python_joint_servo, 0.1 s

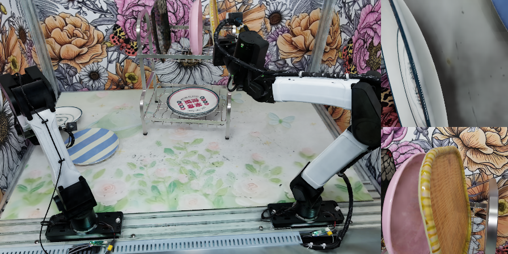R joints 46 69 53 26 37 -5, 338 -103 398, 98 14 13, 14 -99 -1, 24. L joints 35 112 52 18 25 109, 417 510 35, 79 4 -62, -61 -7 -79, 6. Camera -556 42 763, 79 -4 -61, -6 -100 -1
right.servo_j([0.796, 1.204, 0.922, 0.449, 0.643, -0.084])
right.gripper.move(0.024)
left.servo_j([0.607, 1.962, 0.906, 0.314, 0.434, 1.904])
left.gripper.move(0.006)

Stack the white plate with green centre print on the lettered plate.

left.servo_j([0.600, 1.891, 0.944, 0.261, 0.427, 1.898])
left.gripper.move(0.000)
